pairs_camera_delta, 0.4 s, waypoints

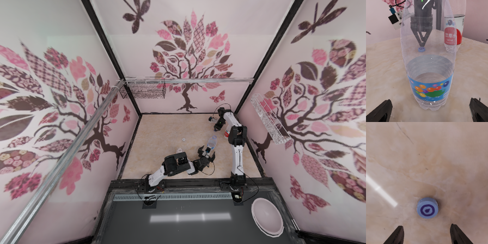R 349 65 1046, -6 60 80, 59 -62 51, 58. L 219 238 876, 53 -55 65, 84 42 -33, 92. Camera 894, -1 -64 -77

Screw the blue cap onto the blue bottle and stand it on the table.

R: position x=-4 y=+15 z=+23 rotation rx=+0.2 ry=-0.3 rz=-0.2 grip=-1 | L: position x=+23 y=-26 z=+18 rotation rx=+2.1 ry=+1.5 rz=-0.8 grip=+1
